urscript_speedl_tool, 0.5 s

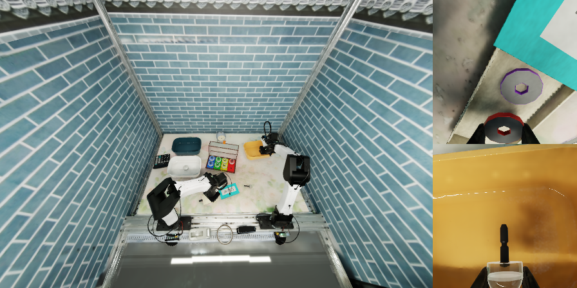R 385 837 612, -7 87 48, 99 1 12, 30. L -28 859 253, 0 100 -1, 74 -1 -68, 34. Camera 891, 1 77 63, 100 -1 0

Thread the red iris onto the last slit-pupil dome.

speedl(in_tool([-0.019, -0.108, -0.071, 0.34, 0.30, -0.52]), a=5) # right
rq_move(202) # right
speedl(in_tool([0.055, -0.029, -0.072, -0.45, 0.46, -0.20]), a=5) # left
rq_move(191) # left
